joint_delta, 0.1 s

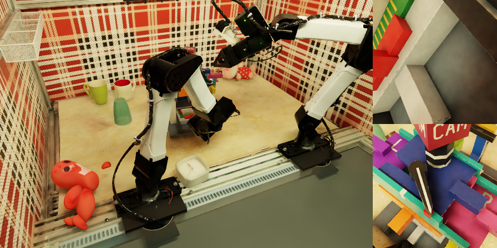R joints 59 68 72 -43 23 17, 235 -46 300, 70 40 -59, 50 -87 0, 31. L joints -68 105 46 -9 -49 4, 244 42 28, 78 5 -62, -54 -45 -71, 0. Camera -517 394 640, 75 -32 -58, -39 -92 0

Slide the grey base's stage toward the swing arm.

R500500500500500500499 L504499512508505503500
